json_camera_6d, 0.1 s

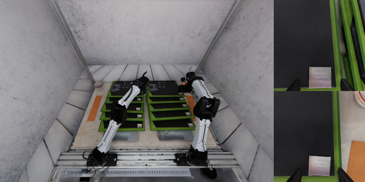R 444 7 912, 2 37 93, 100 -1 -1, 56. L 31 17 912, 0 21 98, 100 1 0, 56. Camera 801, -1 -66 -75
{"right": {"position": [0.444, 0.007, 0.912], "rotation": [0.000, -0.929, 0.371, 1.000, -0.006, -0.014], "gripper": 0.056}, "left": {"position": [0.031, 0.017, 0.912], "rotation": [0.006, -0.978, 0.207, 1.000, 0.006, 0.001], "gripper": 0.056}}

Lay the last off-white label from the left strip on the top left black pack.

{"right": {"position": [0.444, 0.002, 0.905], "rotation": [-0.001, -0.940, 0.342, 1.000, -0.006, -0.014], "gripper": 0.057}, "left": {"position": [0.032, 0.010, 0.903], "rotation": [0.001, -0.985, 0.174, 1.000, 0.000, -0.007], "gripper": 0.057}}
